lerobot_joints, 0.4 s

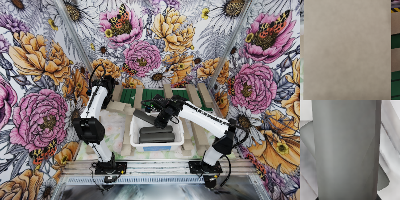R joints 55 95 100 -78 -1 -4, 192 -11 227, 16 26 -95, 86 -50 1, 46. L joints -1 100 105 -84 -28 -78, 349 373 238, 19 46 -87, 97 -21 9, 67. Camera -176 30 853, 67 2 -74, 0 -100 -3
{"right_j1.pos": 55.4, "right_j2.pos": 95.3, "right_j3.pos": 100.3, "right_j4.pos": -78.2, "right_j5.pos": -1.1, "right_j6.pos": -3.9, "right_grip.pos": 49, "left_j1.pos": -1.2, "left_j2.pos": 99.9, "left_j3.pos": 105.2, "left_j4.pos": -83.9, "left_j5.pos": -27.6, "left_j6.pos": -78.0, "left_grip.pos": 70}

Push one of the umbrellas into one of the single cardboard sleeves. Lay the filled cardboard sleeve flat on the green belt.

{"right_j1.pos": 55.4, "right_j2.pos": 95.6, "right_j3.pos": 100.7, "right_j4.pos": -79.2, "right_j5.pos": -1.2, "right_j6.pos": -2.5, "right_grip.pos": 38, "left_j1.pos": -5.1, "left_j2.pos": 99.8, "left_j3.pos": 105.1, "left_j4.pos": -83.9, "left_j5.pos": -27.6, "left_j6.pos": -77.8, "left_grip.pos": 63}
